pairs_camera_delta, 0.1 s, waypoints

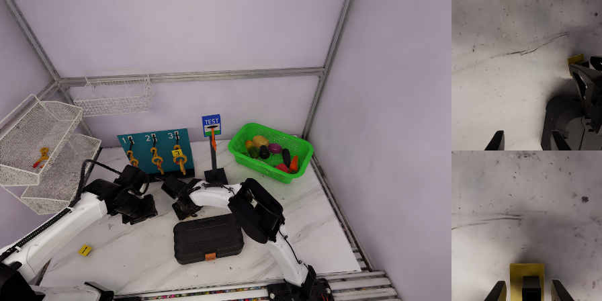R -158 245 871, -19 45 87, 83 -40 39, 38. L -268 227 747, 15 50 85, 94 -35 4, 36. Camera 822, -1 -70 -72

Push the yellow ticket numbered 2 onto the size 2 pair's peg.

R: position x=+4 y=+7 z=+3 rotation rx=-0.3 ry=+0.3 rz=-0.5 grip=-1 | L: position x=+0 y=+0 z=-1 rotation rx=-0.3 ry=-0.2 rz=-0.2 grip=+1
